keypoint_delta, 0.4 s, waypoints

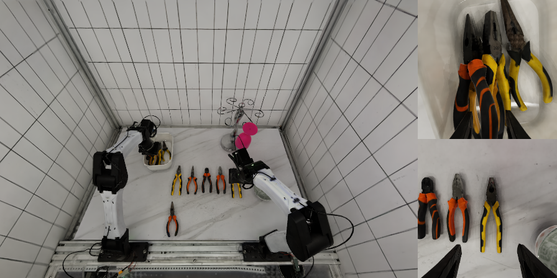R 148 784 412, -5 92 38, 100 6 0, 69. L -318 833 594, 1 98 21, 100 0 -3, 36. Camera 899, 0 76 65, 100 0 0

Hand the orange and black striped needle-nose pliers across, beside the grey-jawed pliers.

R500500500495499500504500500 L500498500465500501536500499
